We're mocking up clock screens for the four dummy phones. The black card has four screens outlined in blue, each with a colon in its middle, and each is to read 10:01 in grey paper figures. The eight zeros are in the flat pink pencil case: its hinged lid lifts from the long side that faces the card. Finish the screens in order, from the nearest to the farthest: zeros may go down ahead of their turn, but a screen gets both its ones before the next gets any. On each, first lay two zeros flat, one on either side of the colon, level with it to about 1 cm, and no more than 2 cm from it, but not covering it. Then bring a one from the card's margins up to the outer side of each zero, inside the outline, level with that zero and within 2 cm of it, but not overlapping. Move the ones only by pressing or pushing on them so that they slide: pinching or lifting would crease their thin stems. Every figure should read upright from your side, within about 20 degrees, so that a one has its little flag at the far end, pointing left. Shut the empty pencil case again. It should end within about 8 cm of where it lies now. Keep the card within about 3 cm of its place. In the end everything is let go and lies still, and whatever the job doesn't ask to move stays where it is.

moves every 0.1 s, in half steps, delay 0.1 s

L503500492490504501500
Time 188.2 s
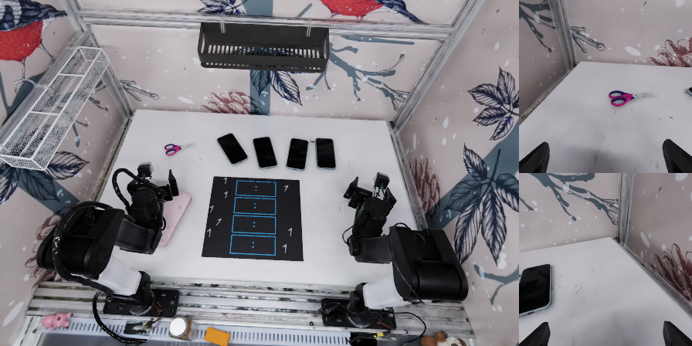C556 R595692364540516590592496460094 L417687376478519596597507521093

L509502485478506502500
L514500475466510503500
L518510471452514504500
L522530466440518504500
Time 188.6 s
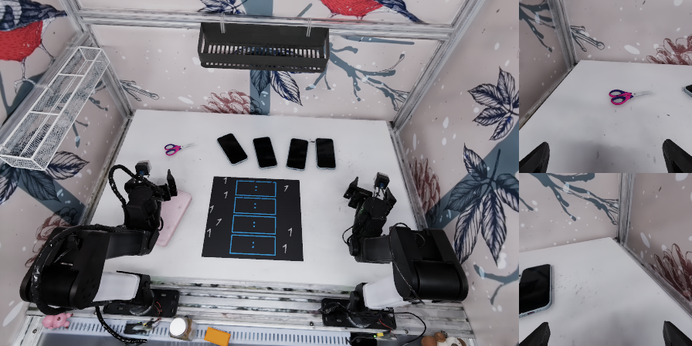C556 R595692364540516590592496460094 L418683374479524595598508520093

L523548460428520505500
L524560452424520506500
L524556446424520508500
L524550442426520508500
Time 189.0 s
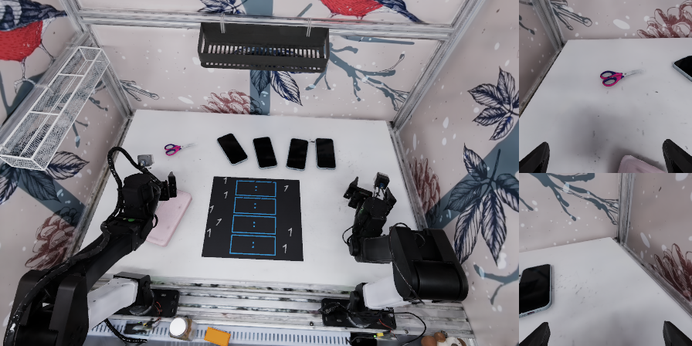C556 R595692364540516590592496460094 L421683371486546587599513509093

L522540440428522507500
L524530440432522505500
L523528438432522505500
L523528436432520505500
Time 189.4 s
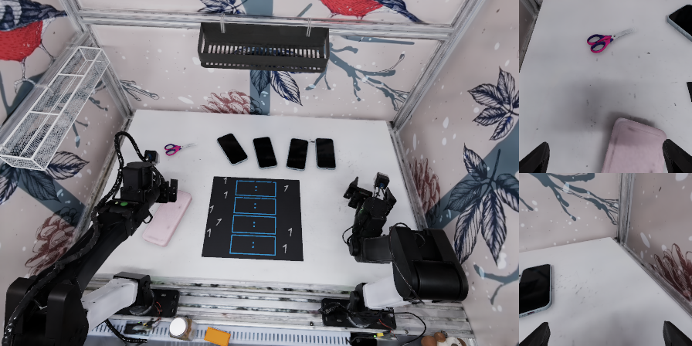C556 R595692364540516590592496460094 L423685366491570571599516496093

L523526436434522505500
L523522434434522503500
L523518434436520503500
L523514434436520503500
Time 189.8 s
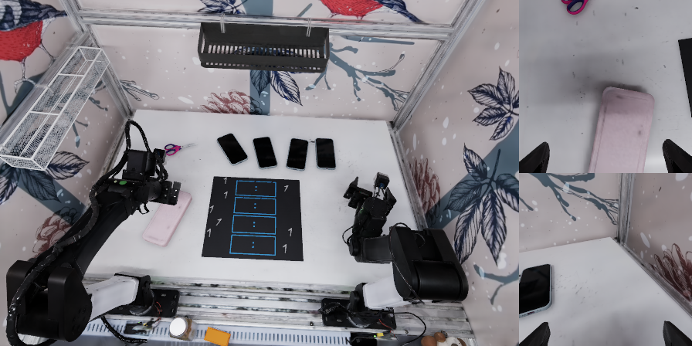C556 R595692364540516590592496460094 L427687360495589545597515482093

L523510432436522503500
L521508430436520503500
L521506430436520503500
L519504432442518502500
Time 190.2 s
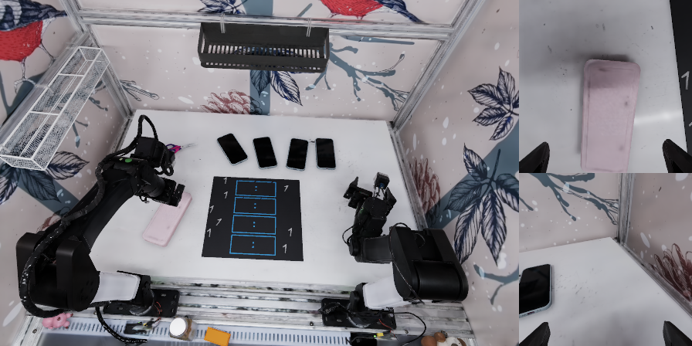C556 R595692364540516590592496460094 L430688355496598520595510470093

L515502437448516502500
L508500447464512503500
L505498460476508502500
L502496470484506499500
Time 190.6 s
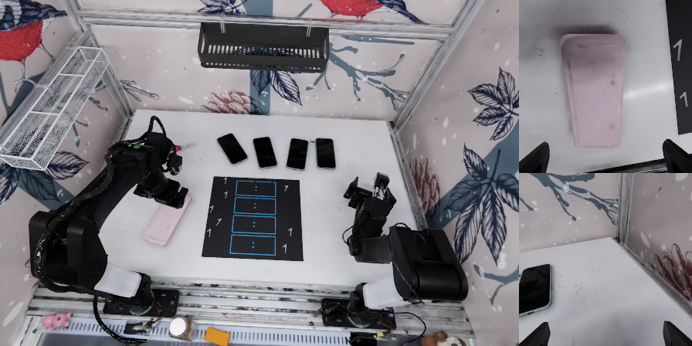C556 R595692364540516590592496460094 L432689350496600504593505464093

L502496478488504499500
L503496482490504499500
L503496486492502499500
L503496488492502499500
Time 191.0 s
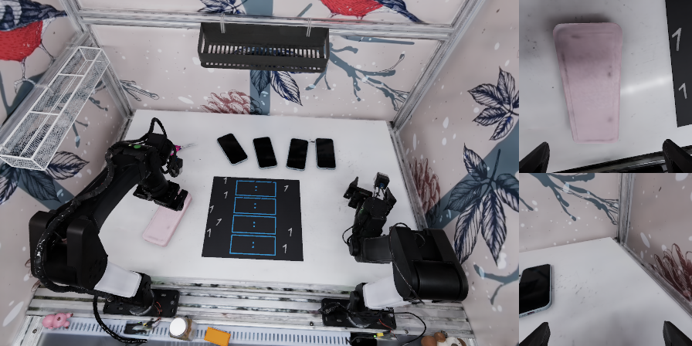C556 R595692364540516590592496460094 L432688349496600501593504463093

L501498492
L502500494
hold
hold
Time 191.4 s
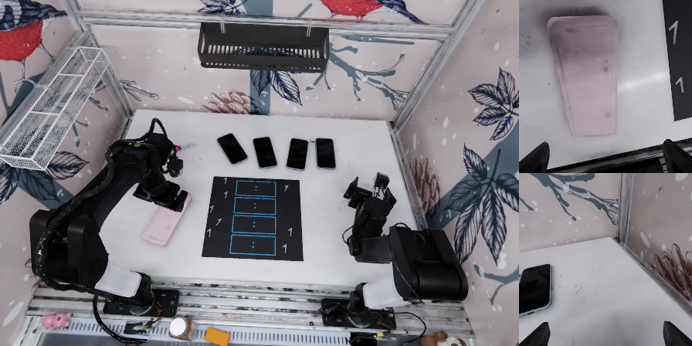C556 R595692364540516590592496460094 L432688348497600498592503462093

hold
hold
L495524516
L492548531502498502500
L486580551
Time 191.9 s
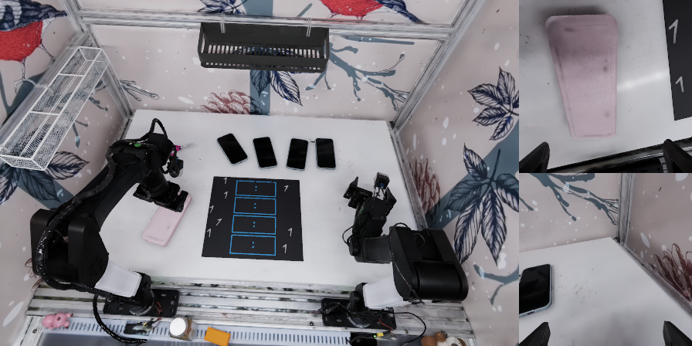C556 R595692364540516590592496460094 L433690349497600498592502461093

L481602564502496502500
L480592556504496500500
L485572543508496499500
L492538527510498499500
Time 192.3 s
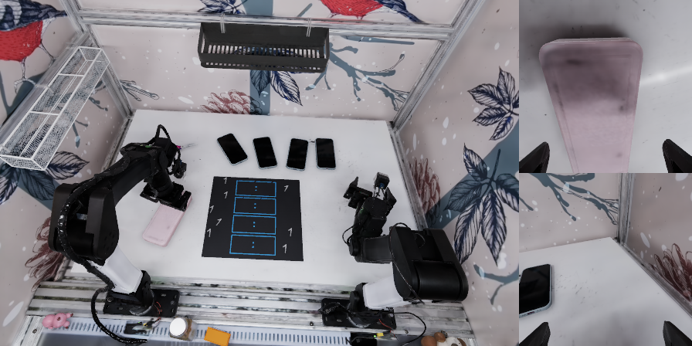C556 R595692364540516590592496460094 L431703355496600495593502463093

L493518517508498499500
L495510508
L492510503
L492510499
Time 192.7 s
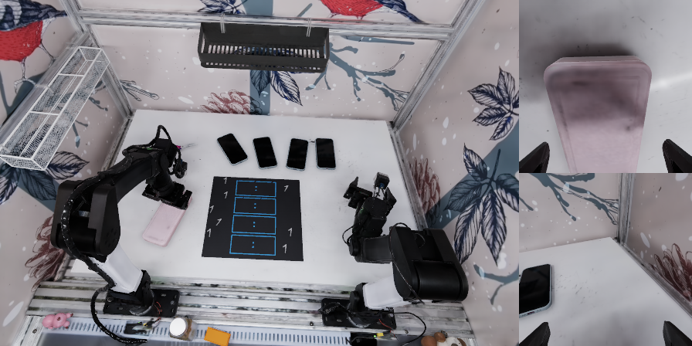C556 R595692364540516590592496460094 L431705358497600499593503462093

L492510499
L494510496
L496508496
L498504498
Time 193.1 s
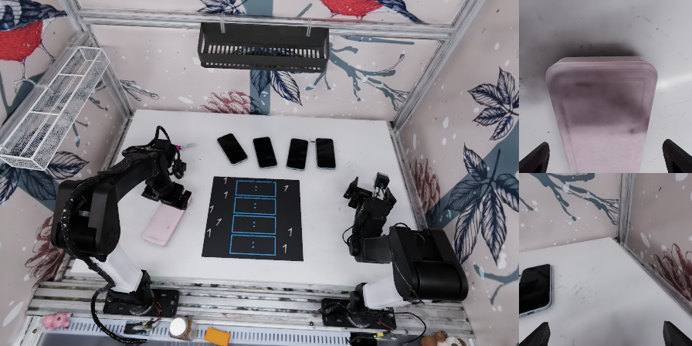C556 R595692364540516590592496460094 L430706358497600498593503463093

hold
hold
L498506500
L496512500
L496518500
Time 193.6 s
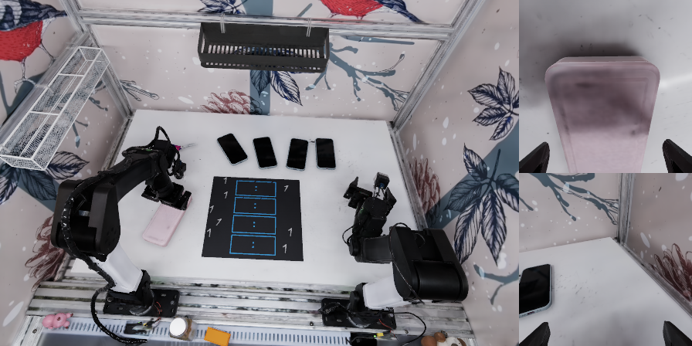C556 R595692364540516590592496460094 L430707358497600498593503464093

L496520500
L498518502
L500514504
L500510504
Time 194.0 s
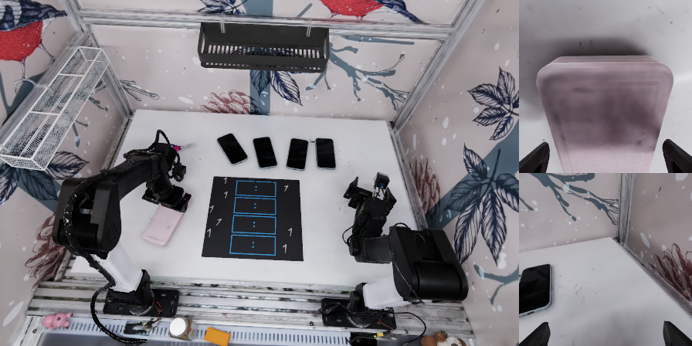C556 R595692364540516590592496460094 L429710357496600498593503464093

L500506504
L500504502
hold
hold
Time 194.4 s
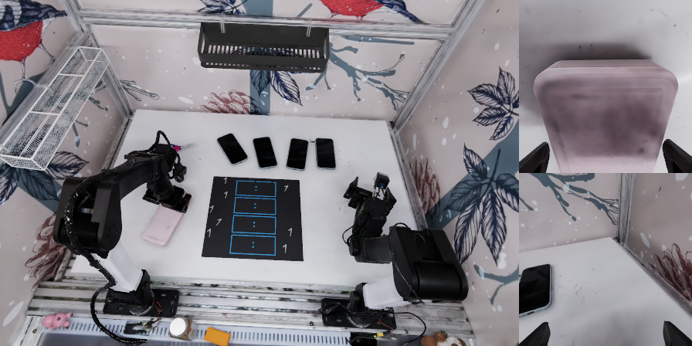C556 R595692364540516590592496460094 L429711358496600498593503464093

hold
hold
R469504492498490500460 L500500500500500502486
R437508487498480498460 L500500500500500502486
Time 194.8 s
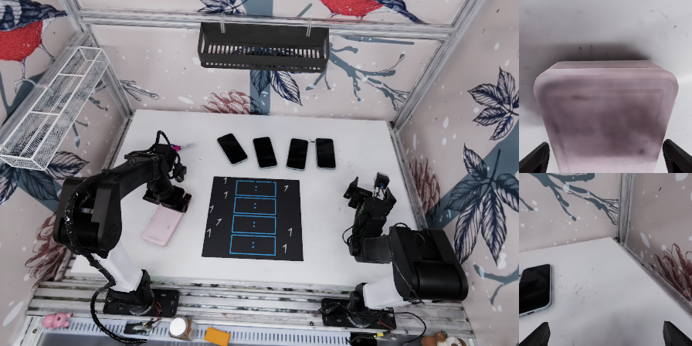C556 R595692364540516590592496460075 L429711358496600499593503464087

R396512474496466498460 L500490500498500494493
R371512468496458496460 L500482500495500486500
R365508464496454496460 L498478500490500473500
R365512464496454496474 L500474502487500463500
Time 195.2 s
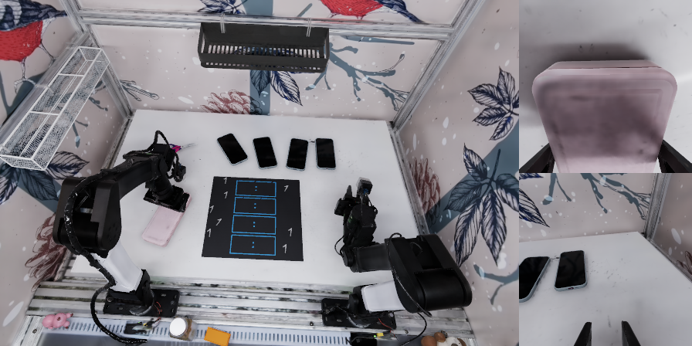C556 R575694360518518597598496483009 L428711358501600497593498464083

R369518464494456494492 L504472504485502455500
R369522462492458495500 L510470499484504449500
R371520462493458492500 L512470497484506445500
R373522461493460492500 L512468495482506443500
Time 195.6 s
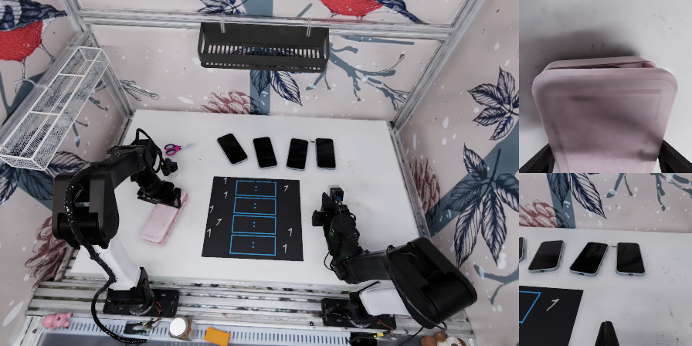C556 R551696355490520597599495512000 L426709359522597490591476467083

R375524465491460493500 L512474495484506447500
R371518470494458494500 L512478495484506451500
R366508474498458498500 L514482495487504455500
R362512472496456498500 L512482495487504457500
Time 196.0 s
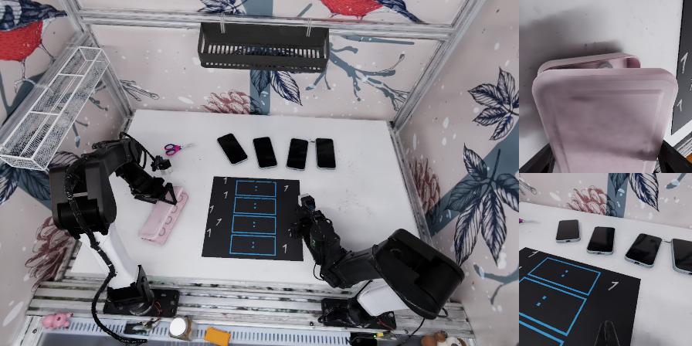C556 R530700349467526591593492536000 L425707359543588482583453470083

R357512469496454498500 L514486493492504469500
R355506469498452500500 L516490493494504478500
R355510465496450498500 L518492493497504486500
R355516461496450496500 L518494493497504488500
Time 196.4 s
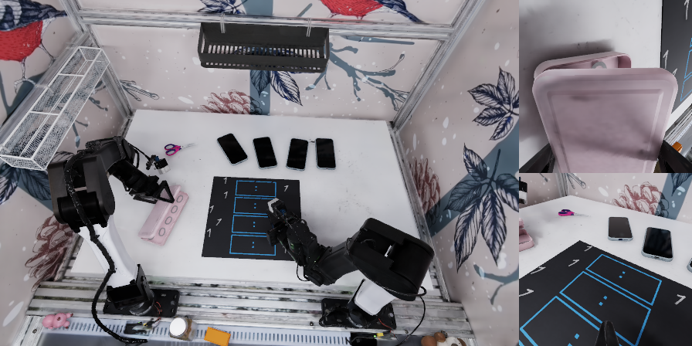C556 R506702345446528579581493558000 L425706359551584480578445470083

R355518459494448494500 L516494495497502490500
R352522457494448494500 L516494495497502490500
R356524457493448492500 L514494495495502492500
R356530457493448492500 L510494497496500494500
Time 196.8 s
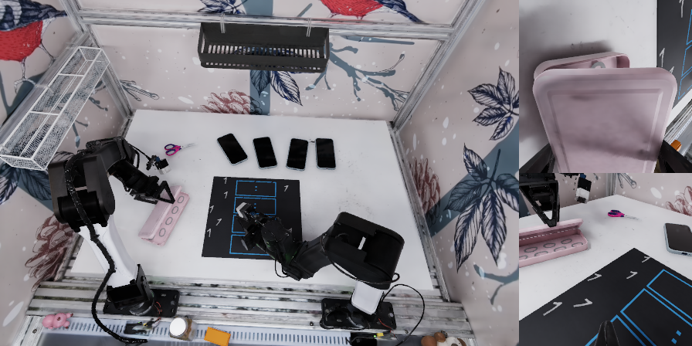C556 R483704341428529563564495576000 L426706359553582479576443469083

R365534464493454492500 L506496498
R370538472493460492500 L504496498
R383542485495468492500 L502496498500500500506
R389544494495476492500
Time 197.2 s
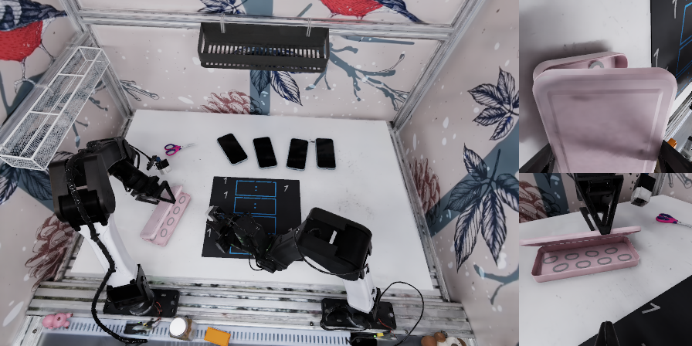C556 R463707339418531548550496587000 L427706359555581478575441470083

R406544503497484492500
R420542506497490492500
R452532502497494492500
R478524496500494494500
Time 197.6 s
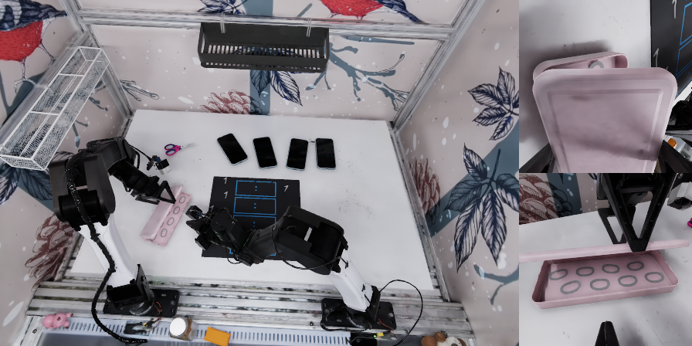C556 R447712342415532542543497590000 L427706359555581478575441470083

R493520492500496494500
R495516492
R495516492
R495516492
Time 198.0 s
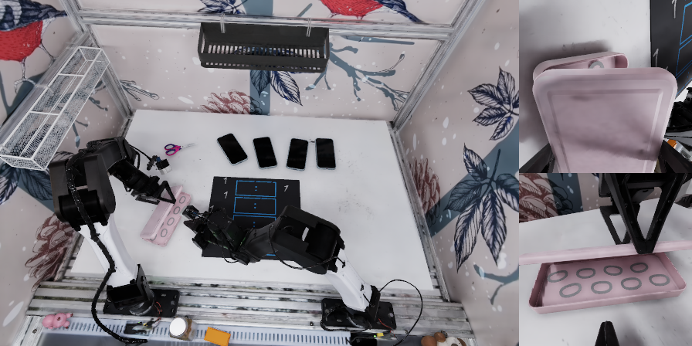C556 R447712342415533542543496590000 L427706359555581478575441470083

R495512492
R496506494
R496500498
R498496500
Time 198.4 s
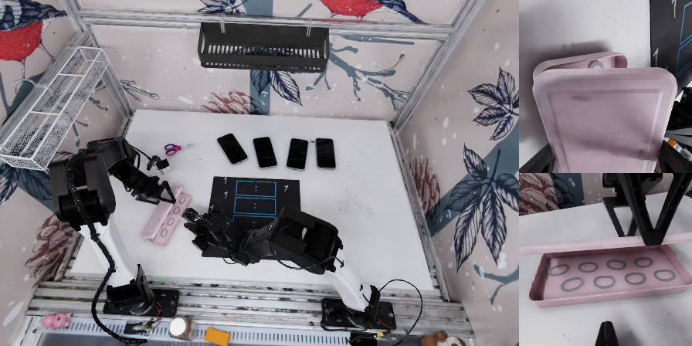C556 R446714341415535540542496591000 L427706359555581478575441470083

hold
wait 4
R481498507
R459498513
R437498519
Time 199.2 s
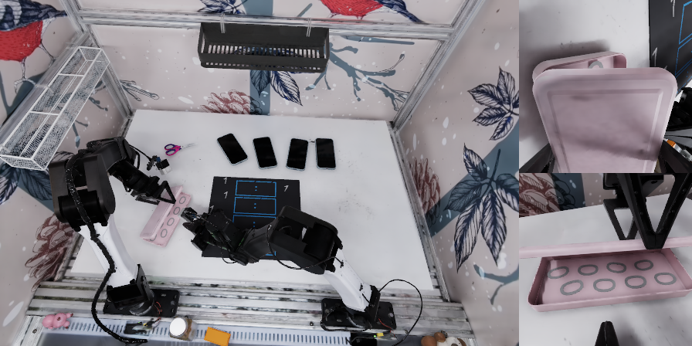C556 R443713342415534540541495591000 L427705358555581478575441470083

R431502521
R439508519
R447514518496502494500
R473516512496502494500
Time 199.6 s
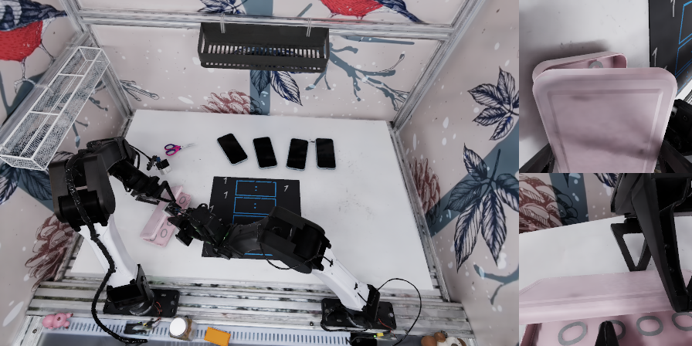C556 R431712345414532539540495591000 L427705358555581478575441470083

R490518507496502494500
R504516502496502494500 L498500502500500500514
R504512502 L498500502500500500511
R502510504 L498500502500500500507
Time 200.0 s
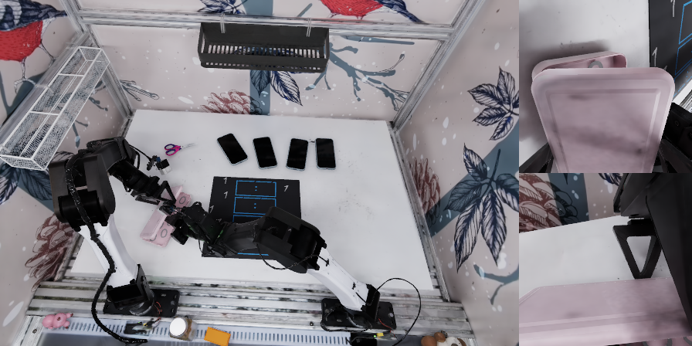C556 R430713346414534539540495592000 L427705358555581478575441470089

R502506504 L498502504
R500504504 L498502504
L498502504
L489474509
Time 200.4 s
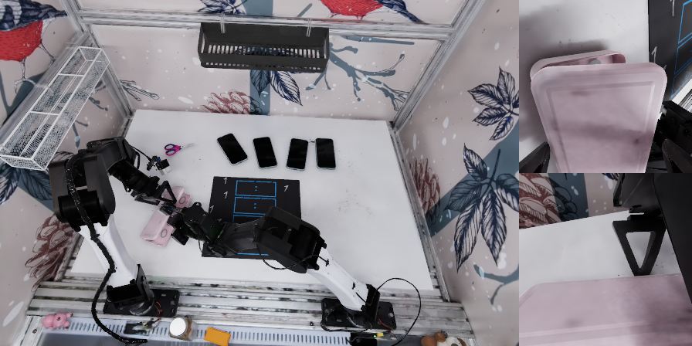C556 R430714345415535539540496592000 L427705358555580478575441470093

L479446514502500504500
L481446511
L495444508505500518500
L510444505506500532500
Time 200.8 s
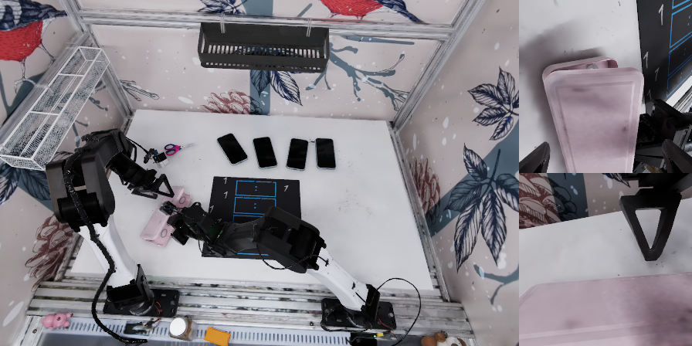C556 R430714346415535539540496591000 L425698361553582480576443469093

L521440512511498543500
L528440522516498549500
R500492500 L520456521516494551460
R500484500 L508470521514492553460
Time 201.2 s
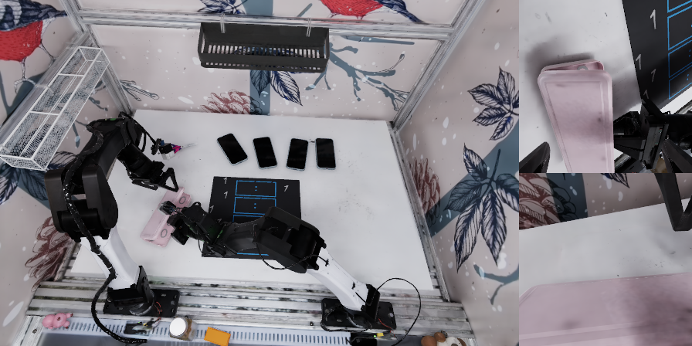C556 R430714346415535539541496591000 L430688362536592485584461463083

R496474502 L498482522516490555460
R490464503 L494486527520490557473
R482456507 L488488525522490551484
R477454508 L486490527521492545500
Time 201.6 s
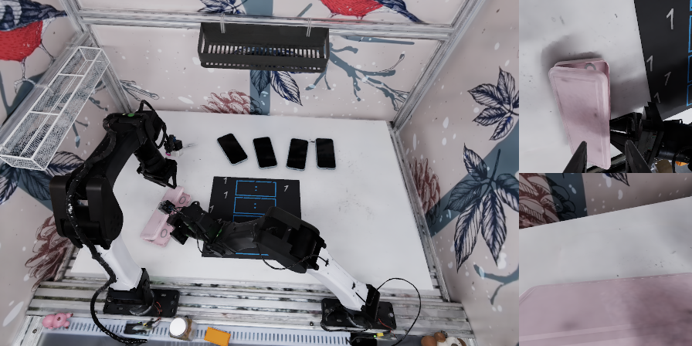C556 R430713346415536539541496591000 L434685363512599490591485461029

R469456510 L482494525518492531500
R465464509 L484498525514492521500
R461480509 L486498523511494511500
R462500507 L492498521511496507500
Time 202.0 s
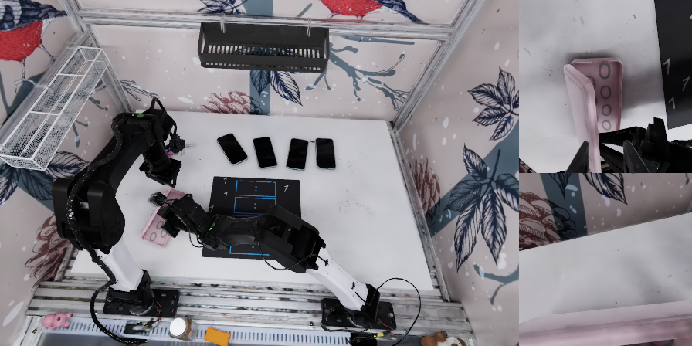C556 R424705349414532540541496591000 L433684363499600494593499462028

R476514500497498492500 L496498520510496505500
R482520497497498492500 L498498520510498503500
R484518497498500494500 L499498516508498503500
R480512500 L499498512
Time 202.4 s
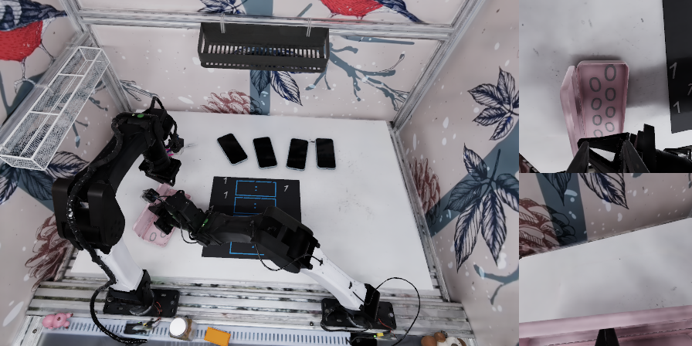C556 R419705351415533540541496591000 L432684365497600496593502464028

R482510497 L501498508
R484508497 L500498504
R484508497
R482510499
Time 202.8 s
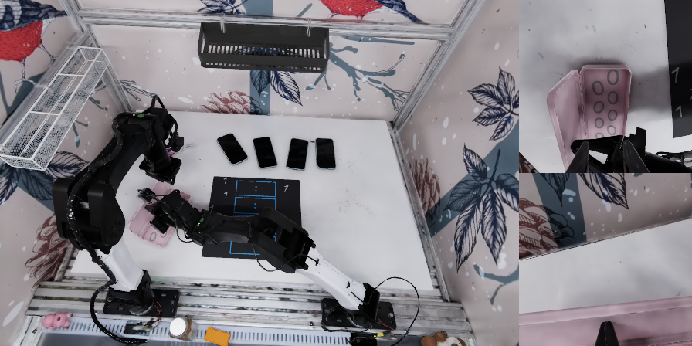C556 R416705352415533541542496591000 L432684366496600498593503464028

R484510497
R490510495
R497510492
R499508492
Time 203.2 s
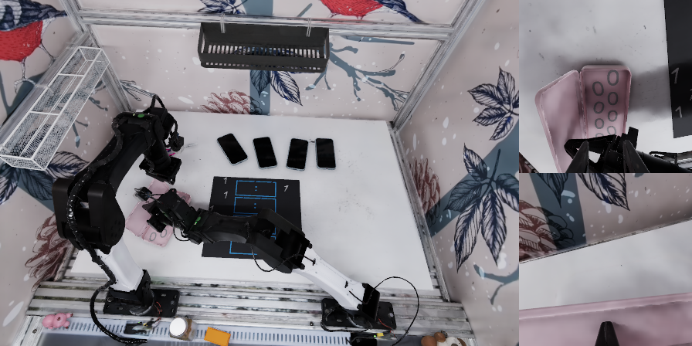C556 R414705353415533541542496591000 L432683366496600499593503464028

R499508492
R499508492
R499508492
R499506492
R500504496
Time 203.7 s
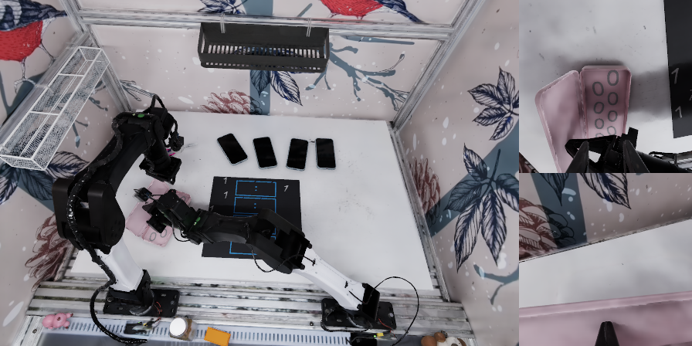C556 R414706352415534540541496591000 L432683366496600499593503464028

R500504498
R500504500
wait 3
R529498490498498496500
R561494479497498492500
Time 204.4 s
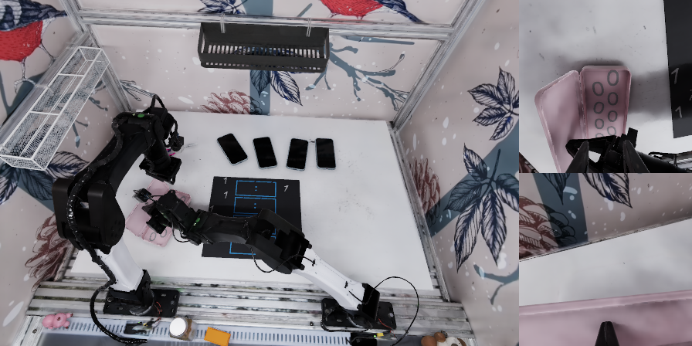C556 R414707352415535540541496591000 L432683366496600499593503464028

R600482464495500488500
R614428465498500496500
R618388469502500502500
R618390469502500504500
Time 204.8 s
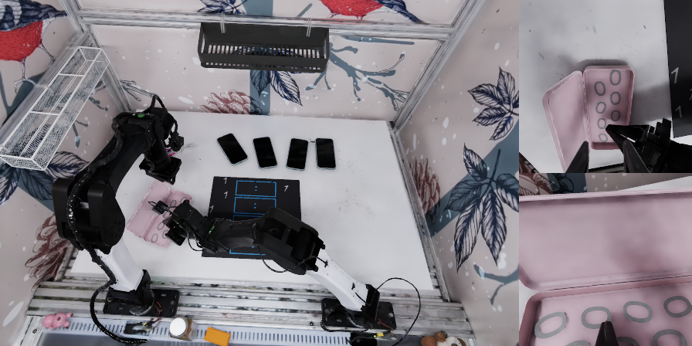C556 R434713342422550536540496592000 L432683366496600498593503464028

R623408477498506502500 L504522502
R629428480494510498500 L508546501
R633446484485518493500 L512582503500502498500
R637460488479526490500 L516610503
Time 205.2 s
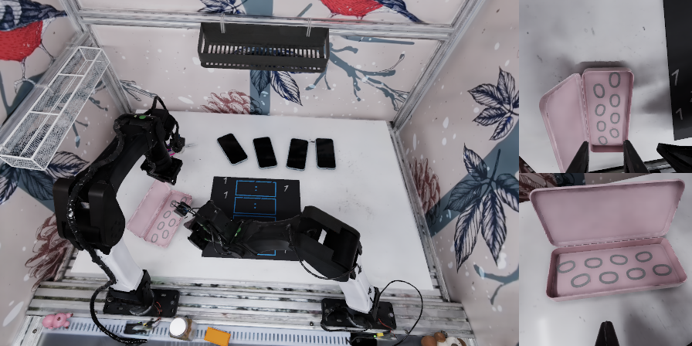C556 R455705336425555537543498590000 L433688365496600498593503463028

R632472494473534488500 L515616509
R630484500471540486500 L517616517502500500500
R629494502469542484500 L513604519
R632502500466542480500 L509592515
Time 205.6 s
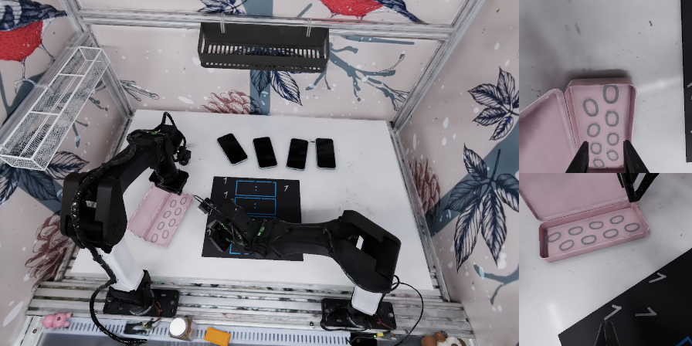C556 R473703333436566539557507582000 L435702365496600498592503462028

R634504496466542480500 L505564510
R636502494466542480500 L500544506
R638504490466542478500 L500532502
R637506488466542478500 L500532496
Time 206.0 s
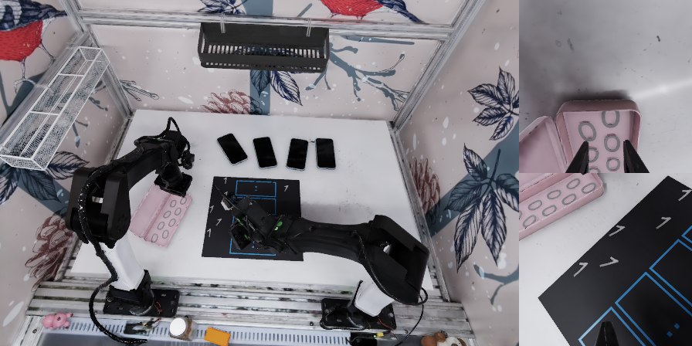C556 R491703331450578539573513567000 L435706368496600501593504462028

R639508486466542476500 L497532490494500500500
R641512481466540476500 L497532490492500501500
R641512479464540477500 L497528488492500501500
R641512475464538477500 L500516494
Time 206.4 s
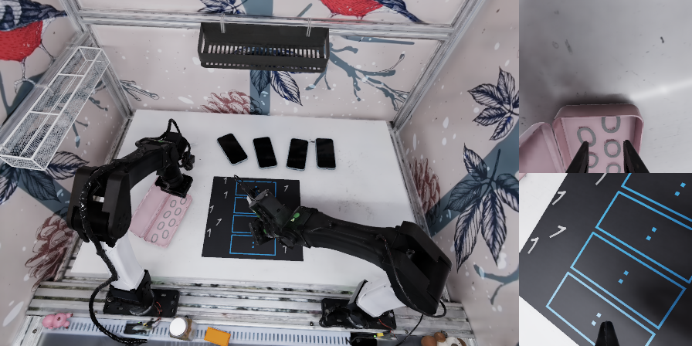C556 R510703330467588534587514548000 L435709367496600499593504462028

R636510472462538479500 L500506496
R634508468462536479500
R632508464462534479500
R632506464462534479500
